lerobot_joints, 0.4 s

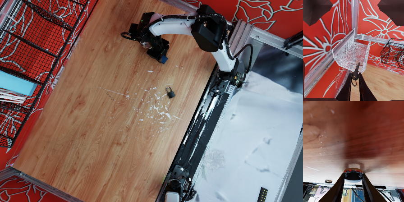R joints 6 127 94 -77 -8 15, 325 -248 15, -37 11 -92, -20 -98 -4, 37. L joints 23 101 134 -56 2 1, 426 475 470, 87 33 -38, 35 -94 0, 18. Camera 251 39 872, 3 -7 -100, -90 -43 0
{"right_j1.pos": 5.8, "right_j2.pos": 127.4, "right_j3.pos": 93.8, "right_j4.pos": -77.0, "right_j5.pos": -8.2, "right_j6.pos": 14.6, "right_grip.pos": 42, "left_j1.pos": 23.0, "left_j2.pos": 100.5, "left_j3.pos": 134.3, "left_j4.pos": -56.1, "left_j5.pos": 1.8, "left_j6.pos": 1.2, "left_grip.pos": 20}

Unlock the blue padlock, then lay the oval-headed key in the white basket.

{"right_j1.pos": 5.8, "right_j2.pos": 127.4, "right_j3.pos": 94.0, "right_j4.pos": -77.8, "right_j5.pos": -8.5, "right_j6.pos": 14.5, "right_grip.pos": 78, "left_j1.pos": 21.9, "left_j2.pos": 105.4, "left_j3.pos": 138.4, "left_j4.pos": -53.3, "left_j5.pos": 0.4, "left_j6.pos": 0.4, "left_grip.pos": 0}
